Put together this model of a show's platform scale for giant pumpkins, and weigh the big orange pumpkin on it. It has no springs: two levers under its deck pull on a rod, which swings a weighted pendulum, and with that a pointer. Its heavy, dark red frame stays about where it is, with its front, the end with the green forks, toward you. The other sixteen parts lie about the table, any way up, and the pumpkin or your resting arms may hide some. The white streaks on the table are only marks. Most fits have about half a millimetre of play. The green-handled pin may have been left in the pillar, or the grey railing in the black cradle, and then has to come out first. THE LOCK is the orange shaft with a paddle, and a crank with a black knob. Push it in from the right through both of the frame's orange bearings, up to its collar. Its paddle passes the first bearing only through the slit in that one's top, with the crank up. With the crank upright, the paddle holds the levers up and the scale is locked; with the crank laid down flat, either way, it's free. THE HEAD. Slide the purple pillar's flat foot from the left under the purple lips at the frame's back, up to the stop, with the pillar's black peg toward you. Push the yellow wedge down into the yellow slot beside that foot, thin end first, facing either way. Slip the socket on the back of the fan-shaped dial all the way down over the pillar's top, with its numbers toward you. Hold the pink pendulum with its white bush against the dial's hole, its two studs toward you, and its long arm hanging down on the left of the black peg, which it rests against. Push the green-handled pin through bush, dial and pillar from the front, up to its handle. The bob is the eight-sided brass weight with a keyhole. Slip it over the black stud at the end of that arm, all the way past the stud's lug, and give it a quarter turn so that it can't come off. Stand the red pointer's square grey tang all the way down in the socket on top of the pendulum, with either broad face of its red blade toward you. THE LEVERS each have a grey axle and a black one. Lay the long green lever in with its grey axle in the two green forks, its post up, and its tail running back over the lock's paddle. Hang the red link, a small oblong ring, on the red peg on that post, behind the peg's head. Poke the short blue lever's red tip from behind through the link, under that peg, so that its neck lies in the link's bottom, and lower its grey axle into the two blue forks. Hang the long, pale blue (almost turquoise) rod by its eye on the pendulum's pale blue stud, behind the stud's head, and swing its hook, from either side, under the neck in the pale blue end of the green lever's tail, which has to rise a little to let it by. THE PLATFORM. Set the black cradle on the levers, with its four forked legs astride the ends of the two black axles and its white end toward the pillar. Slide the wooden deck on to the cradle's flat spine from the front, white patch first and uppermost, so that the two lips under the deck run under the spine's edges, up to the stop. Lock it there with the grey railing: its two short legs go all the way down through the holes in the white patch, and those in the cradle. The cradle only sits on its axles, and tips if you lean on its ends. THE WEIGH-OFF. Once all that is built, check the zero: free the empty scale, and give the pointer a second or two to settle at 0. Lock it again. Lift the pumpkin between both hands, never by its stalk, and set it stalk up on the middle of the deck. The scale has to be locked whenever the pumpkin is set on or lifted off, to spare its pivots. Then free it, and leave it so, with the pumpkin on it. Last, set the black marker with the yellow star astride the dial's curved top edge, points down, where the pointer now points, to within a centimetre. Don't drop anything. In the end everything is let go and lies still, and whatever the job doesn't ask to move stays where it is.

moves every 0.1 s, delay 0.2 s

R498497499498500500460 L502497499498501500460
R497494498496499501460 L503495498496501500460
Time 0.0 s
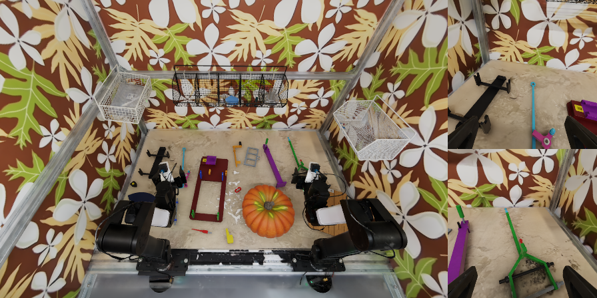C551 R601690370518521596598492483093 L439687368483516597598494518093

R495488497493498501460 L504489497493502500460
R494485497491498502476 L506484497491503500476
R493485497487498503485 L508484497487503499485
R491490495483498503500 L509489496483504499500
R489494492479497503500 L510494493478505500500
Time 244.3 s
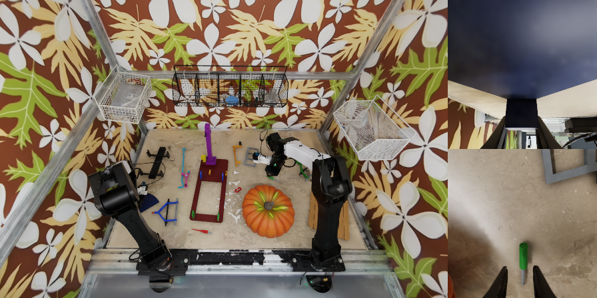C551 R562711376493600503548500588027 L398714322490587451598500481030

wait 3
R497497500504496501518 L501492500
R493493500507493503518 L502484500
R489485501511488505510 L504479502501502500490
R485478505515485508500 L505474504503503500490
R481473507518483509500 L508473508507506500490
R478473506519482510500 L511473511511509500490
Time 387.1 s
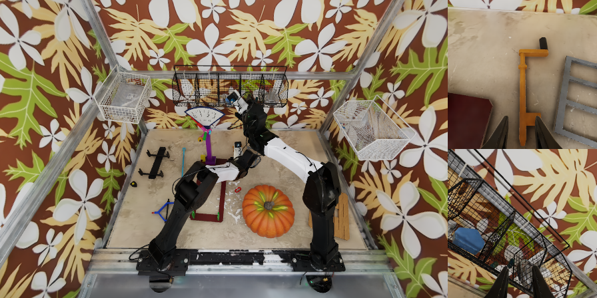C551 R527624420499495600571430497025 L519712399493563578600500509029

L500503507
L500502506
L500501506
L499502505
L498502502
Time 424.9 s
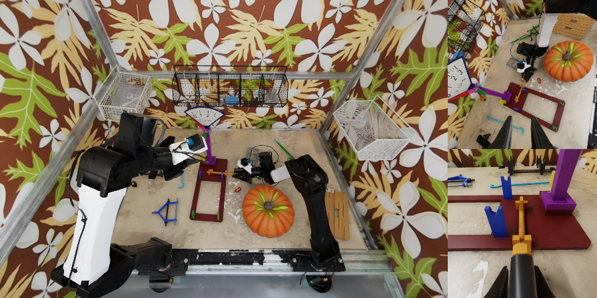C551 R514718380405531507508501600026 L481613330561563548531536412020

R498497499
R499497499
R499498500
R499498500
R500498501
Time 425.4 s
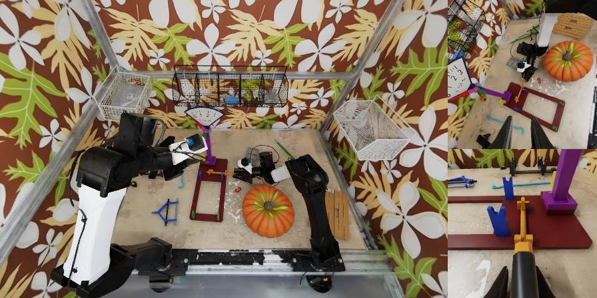C551 R514718379405531506507501600026 L481613330561563548531536412020

R500498501
R500498501
R499498500
R500498501
R500498501
R500498501
hold
R509496502
R518493503501502500500
R524491502
R528489500
R528492499499501500500
R526495498498501499500
R528498504498504497500
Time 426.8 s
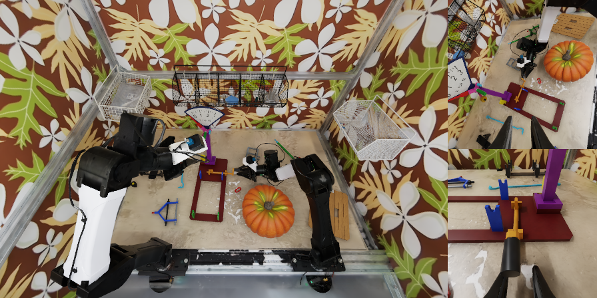C551 R522714382405530510510498600026 L481613330561563548531536412020

R529500510497507495500
R533500517497510494500
R536501522497513493500
R530501520498511493500
R531498522499512492500
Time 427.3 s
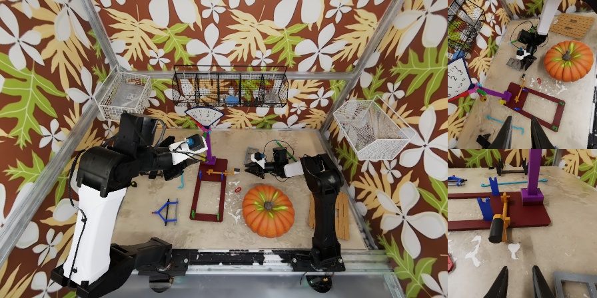C551 R533712387407534517518500598026 L481613330561563548531536412020

R533497523499513492500
R529498519499511493500
R534498520499512492500
R537499520498513492500
R536498518498512492500
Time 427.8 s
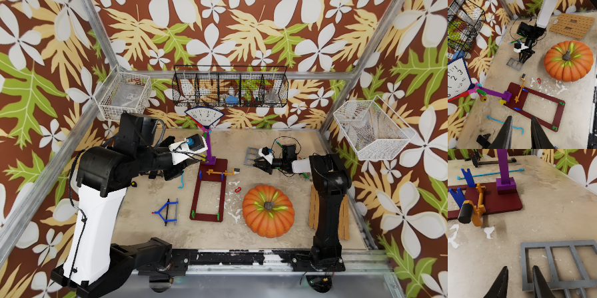C551 R545711395413540529531499595026 L481613330561563548531536412020

R540497518498513491500
R542496517498513491500
R545496516497514490500
R534498511498511492500
R535498509497511492500
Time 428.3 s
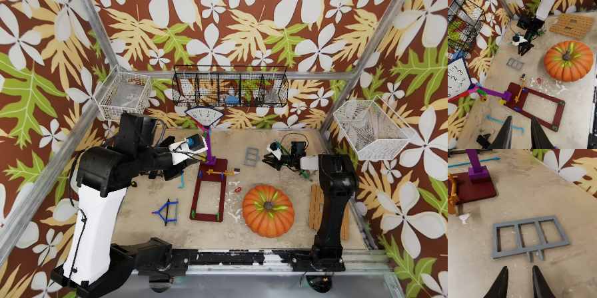C551 R560710401422548541545498589026 L481613330561563548531536412020

R537498508496511492500
R541497509496512492500
R548495509497513491500
R550495507496514490500
R537496504497510492500
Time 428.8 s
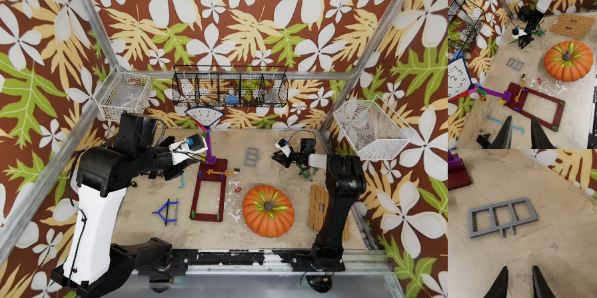C551 R574709405432555549557497582026 L481613330561563548531536412020

R537496502496510492500
R540497500495511492500
R532498500496509493500
R534497499496509493500
R532497498496508493500
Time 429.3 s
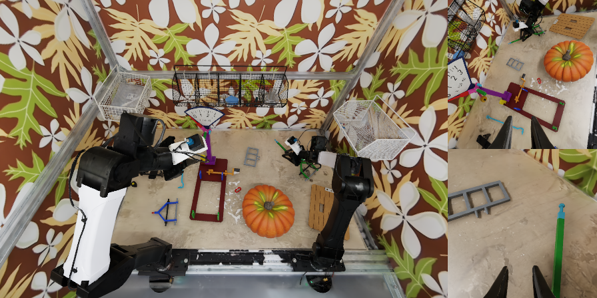C551 R589707406443562554566495575026 L481613330561563548531536412020

R534498496495509493500
R534499495495509494500
R526499495496507495500
R519503494496505496500
R515504494496504497500
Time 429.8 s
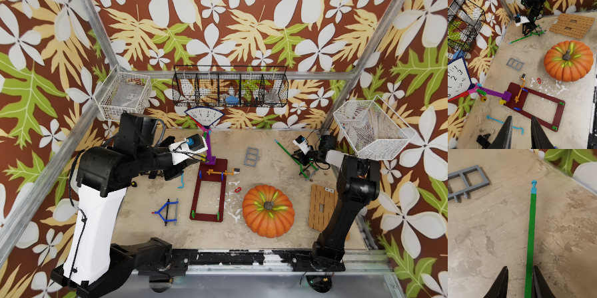C551 R600707405452568556573495568026 L481613330561563548531536412020

R514505494496504498500
R514505494496504498500
R512505495496503498500
R510506494496503498500
R509507494496503499500
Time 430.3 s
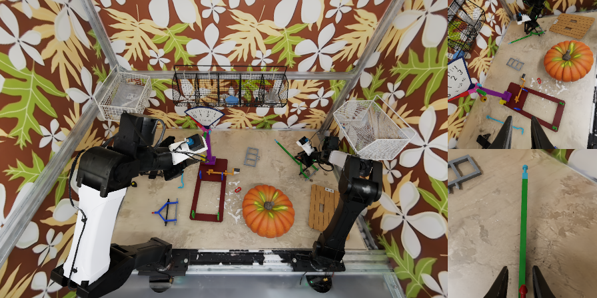C551 R603709403454570555575497566026 L481613330561563548531536412020

R510508494496503499500
R509509494496503499500
R507508495496502499500
R505508496496502499500
R504507496497501499500
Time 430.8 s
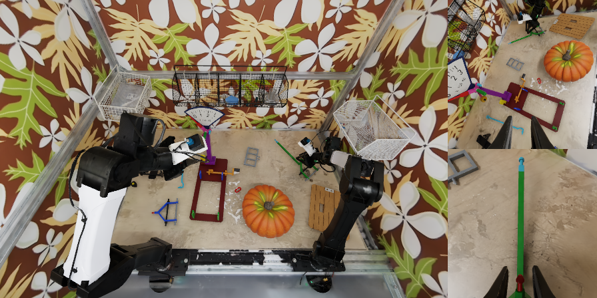C551 R605709402455571554576499565026 L481613330561563548531536412020

R505507497497501499500
R505506498498501499500
R504506498
R503505499
R501505499
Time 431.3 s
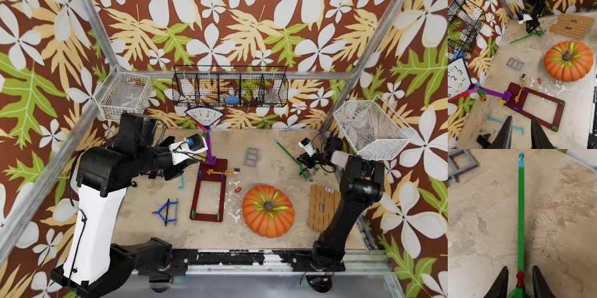C551 R606710401456572553576499565026 L481613330561563548531536412020

R500504500
R500504500
R500504500
R500503500
hold
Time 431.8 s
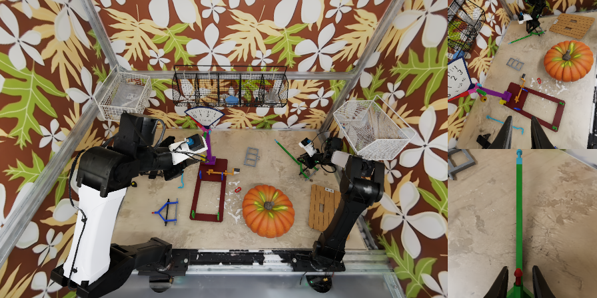C551 R606711401456573553577499564026 L481613330561563548531536412020

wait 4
R494505504
R490510508
R487512510500499501500
R488511511
R489507512
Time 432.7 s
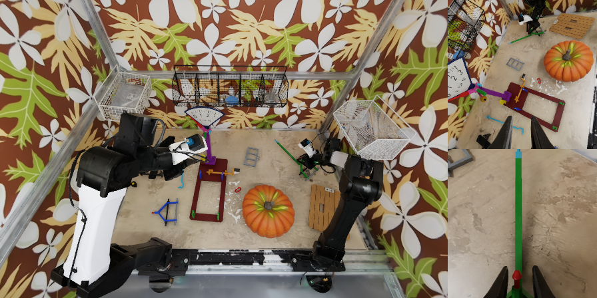C551 R606714402456573552576500564026 L481613330561563548531536412020

R491504511
R493503511
R493501509
R493502508
R493504508
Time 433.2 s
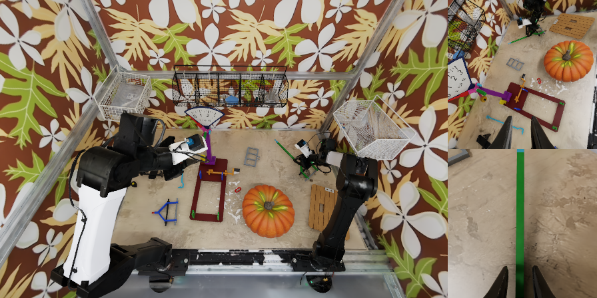C551 R604717404455573552576500565026 L481613330561563548531536412020

R493504508
R494504506
R495503504
R496502503
R496502502
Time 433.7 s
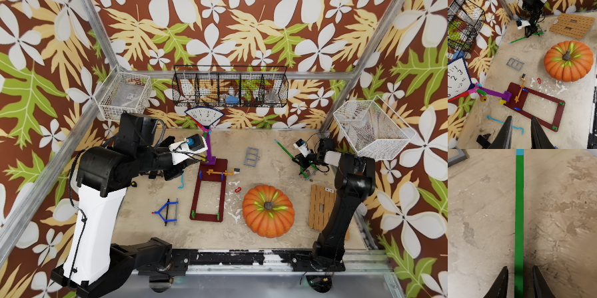C551 R603718406455573552576500565026 L481613330561563548531536412020

R496502502
R496502502
R496502502
R497501501
hold
hold
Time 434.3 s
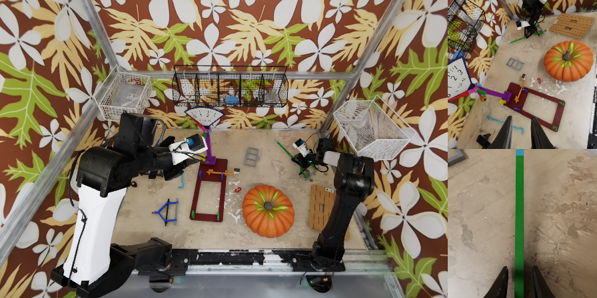C551 R602718407456573552576500565026 L481613330561563548531536412020

hold
R500500499500500500474
R500500499500500500474
R500502496498500500489
R500505494497500500493
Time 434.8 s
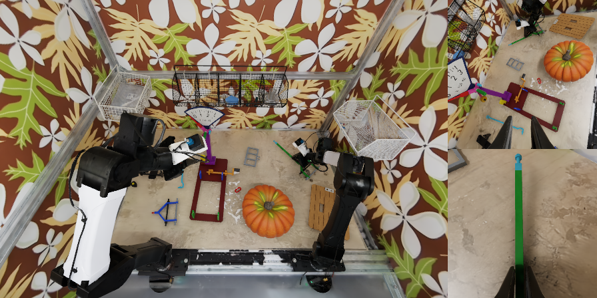C551 R602717408455571554576499565008 L481613330561563548531536412020

R499504494497500500493
R499504494497500500493
R499504494
R499505494
R500505494
R499504494
R499504494
R500504495
R500504495
R500504495
R500504495
R500504496
R500504496
R500503496
R499503496
R499503496
R500503496
R500503497
R500503497
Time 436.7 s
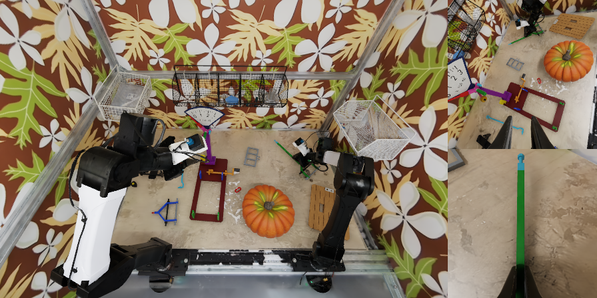C551 R602717408456572554576499564008 L481613330561563548531536412020

R500503498
R500503498
R500502498
R499502498
R499502498
R500502498
R500502498
R500502499
R499502499
R500502499
R500502499
R500502499
R499494499 L496512498499501502500
R499486499 L491523496498501503500
R494480500498501500493 L487535493497502504500
R490475505498501500493 L486536492499503504500
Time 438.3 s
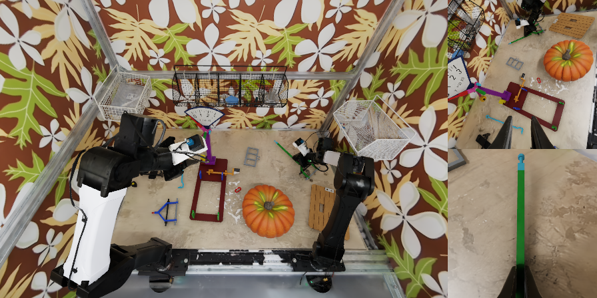C551 R601717406456573552576501564008 L480617330560565546531534411020

R487470511500501500493 L489531492501504503500
R478462517500503500493 L489530493501505503500
R470454523500506500493 L489532493501505503500
R467447529502507500493 L489533494500505503500
R465442531504508499492 L489534492499506503500
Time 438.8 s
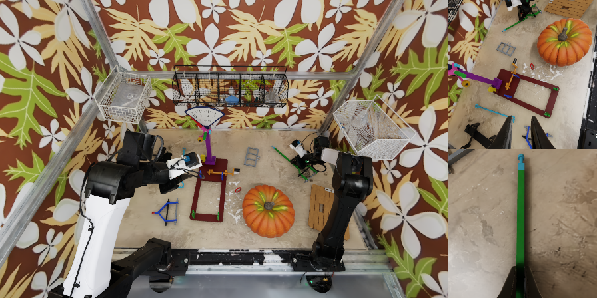C551 R595719400456582538578513562008 L473632327556571543530531410020

R465440530505510499492 L489533492500506503500
R465439529505511498492 L489535492499506503500
R463438526506511498492 L489536490499506503500
R461438524507511498492 L489536491499506503500
R461439522508512499492 L489536490499506503500
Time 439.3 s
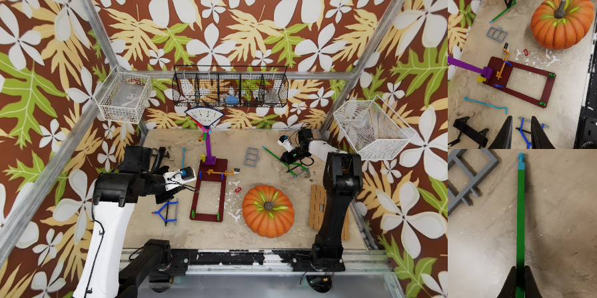C551 R579713400463589527582518554009 L467648324552576538526528408020

R461439520509513499492 L490536490499506503500
R460439518510513499492 L489536490499506503500
R459439517511513499492 L489537490499506503500
R457440516513512500492 L490536491499506502500
R456441515514513501492 L491534491499506502500
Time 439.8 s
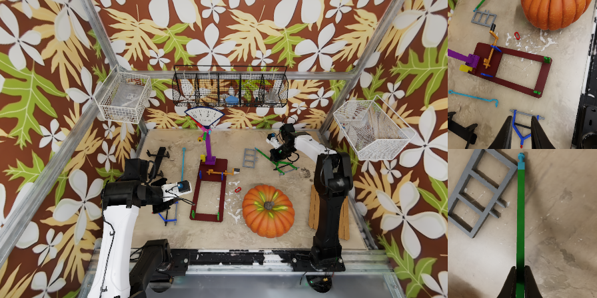C551 R564707395474595519589515543009 L460664321549581534523525406020

R456442514515513501492 L491532491499506502500
R455442514516513502492 L493526492499506502500
R454443513517513503492 L495522492499505501500
R454445512518513503492 L497518493499505501500
R453446511519513504492 L499513493499503500500
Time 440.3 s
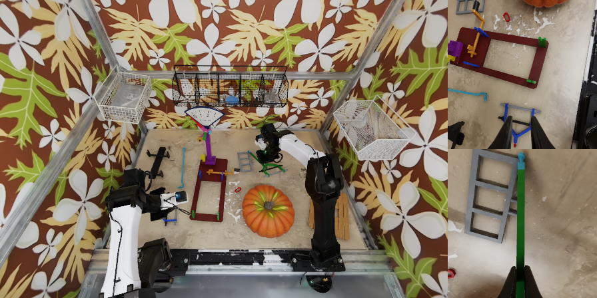C551 R549704388486598516594508534009 L456676319547583530519523405020

R452448510519513505492 L501507494499503500500
R451449510520513506492 L501503495
R450451509520513507492 L502502495
R450454508521513508492 L502502494
R449458507520513508492 L502502494
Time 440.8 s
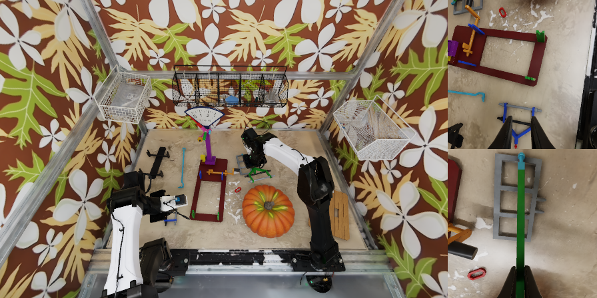C551 R534701379497598520597498526009 L455678319546583529517524404020

R449462506521513509492 L502502494
R447464506521513510492 L502502494
R447471505520513510492 L502502495
R446475504520512511492 L502501496
R446479504519512511492 L501500498
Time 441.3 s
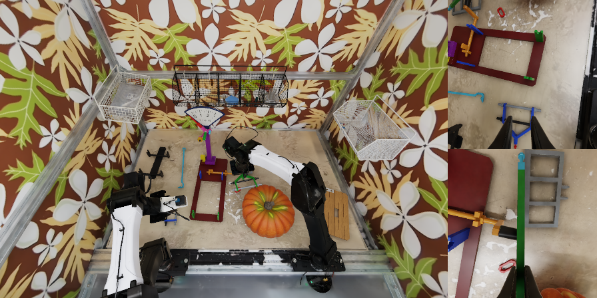C551 R521698369504596528598491517009 L455679318547584528516523404020

R447481503519512512492
R444483502519511513492
R444485500519511514492
R445484501519510515492
R444484501520510516492
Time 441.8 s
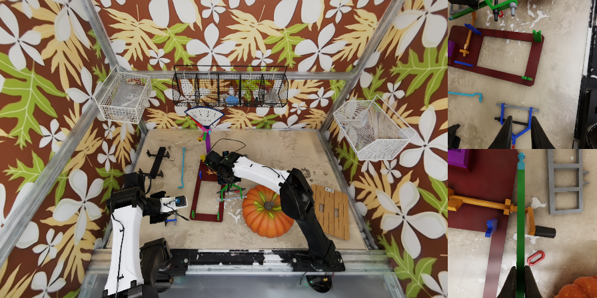C551 R507703360510592537599486508009 L455679317547584528516523404020

R444484503520510517492
R448482507519509518492
R447483506517507520492
R444482504515504522492
R442481503514502522492
